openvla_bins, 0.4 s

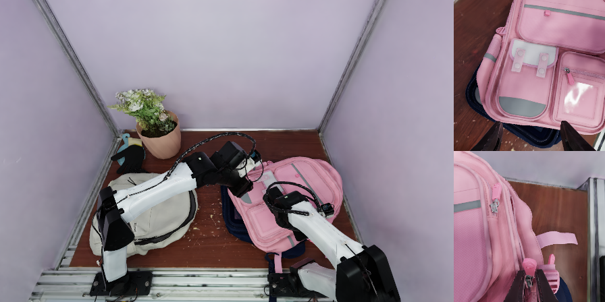R 297 266 763, 69 35 64, 20 76 -62, 9. L 63 109 759, 53 27 81, 53 63 -56, 56. Camera 876, -1 -64 -77

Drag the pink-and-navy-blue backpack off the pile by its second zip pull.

128 128 128 128 128 128 0 127 128 128 128 128 128 167
